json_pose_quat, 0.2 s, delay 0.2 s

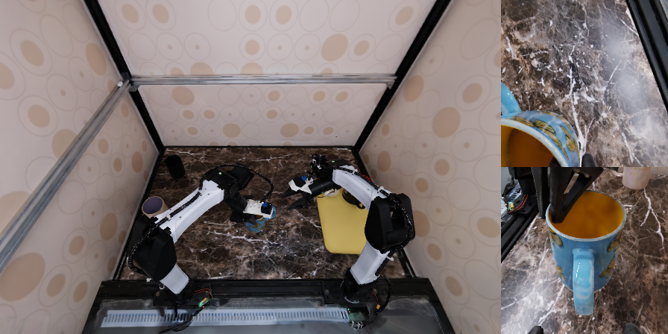R 275 -82 191, -24 87 -42, 97 26 -2, 49. L 205 45 176, -20 -53 -82, -94 33 2, 10. Camera -123 69 885, 63 -1 -77, -1 -100 1
{"right": {"position": [0.275, -0.082, 0.191], "rotation": [0.430, -0.518, -0.666, -0.322], "gripper": 0.049}, "left": {"position": [0.205, 0.045, 0.176], "rotation": [0.247, 0.553, -0.778, 0.165], "gripper": 0.010}}

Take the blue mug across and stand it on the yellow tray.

{"right": {"position": [0.277, -0.081, 0.189], "rotation": [0.426, -0.521, -0.665, -0.323], "gripper": 0.050}, "left": {"position": [0.204, 0.046, 0.178], "rotation": [0.245, 0.553, -0.778, 0.169], "gripper": 0.000}}
